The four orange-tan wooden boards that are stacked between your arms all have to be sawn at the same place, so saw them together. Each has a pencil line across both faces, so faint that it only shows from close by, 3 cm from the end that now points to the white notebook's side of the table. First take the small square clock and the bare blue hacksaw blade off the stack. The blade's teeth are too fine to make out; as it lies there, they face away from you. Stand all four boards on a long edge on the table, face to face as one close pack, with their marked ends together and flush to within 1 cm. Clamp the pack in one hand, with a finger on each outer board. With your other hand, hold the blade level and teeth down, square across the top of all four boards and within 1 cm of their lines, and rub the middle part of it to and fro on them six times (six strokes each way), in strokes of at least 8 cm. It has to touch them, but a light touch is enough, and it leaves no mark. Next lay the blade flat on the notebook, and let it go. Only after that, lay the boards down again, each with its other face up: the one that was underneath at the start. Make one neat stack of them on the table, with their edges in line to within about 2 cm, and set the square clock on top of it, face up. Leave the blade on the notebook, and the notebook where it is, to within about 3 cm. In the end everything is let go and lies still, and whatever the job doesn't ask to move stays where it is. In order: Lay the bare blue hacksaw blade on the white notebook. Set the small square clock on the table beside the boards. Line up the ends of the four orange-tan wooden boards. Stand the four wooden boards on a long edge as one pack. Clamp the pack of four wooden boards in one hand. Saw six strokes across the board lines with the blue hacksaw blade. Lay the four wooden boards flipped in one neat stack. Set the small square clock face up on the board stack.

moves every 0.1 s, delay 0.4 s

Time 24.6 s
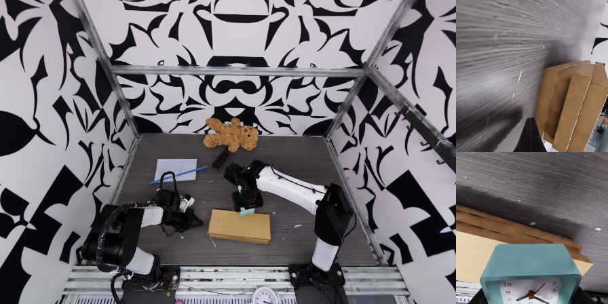C551 R520698335502600498597499526060 L475721328579561506561421506000

R522505523501491500490
R520511524502493501504
R516518524503494502500
R512530520503496501490
R508535517502498501490
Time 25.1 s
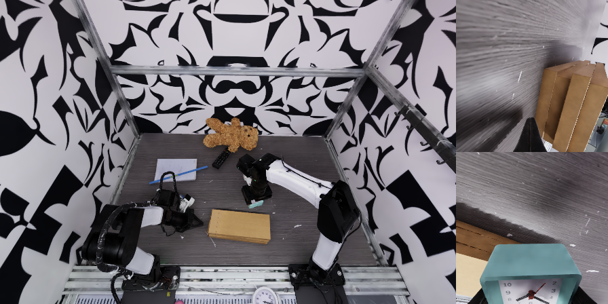C551 R531699344502600498594499534060 L475721328579561506561421506000

R501531512502498501504
R500530510
R500530508500500500490
R502530505
R502528504498500498504
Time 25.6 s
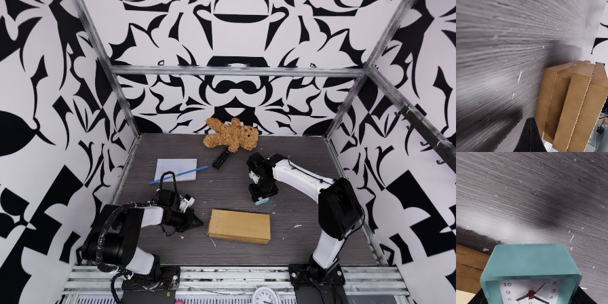C551 R538706350500600501593500537060 L475721328579561506561421506000

R502521504
R502519503498500499490
R503519501497500498490
R505520499496500498504
R504520498496500497500
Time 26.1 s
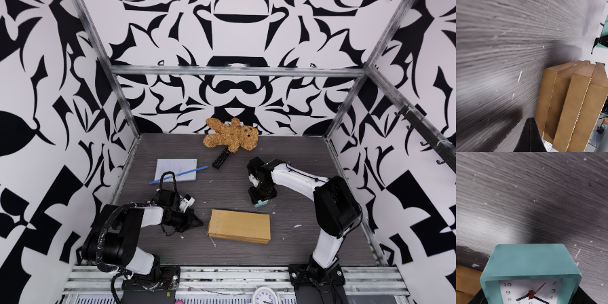C551 R538713351499600502593500537060 L475721328579561506561421506000

R504518498497500498490
R504517497496500498490
R504516497496500497504
R504515498496500497529
R504514498496500498528
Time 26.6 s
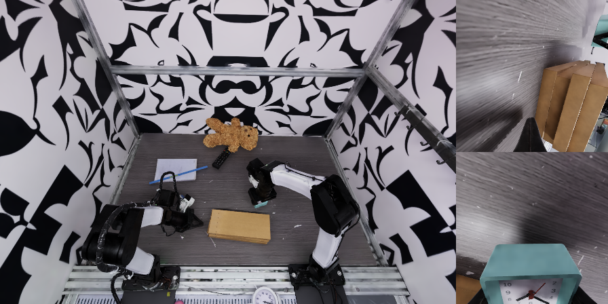C551 R538717351500600502593500537060 L475721328579561506561421506000

R503512498497500498518
R503512498497500498500
R503512498497500498500
R503512498497500498500
R503511498497500498500
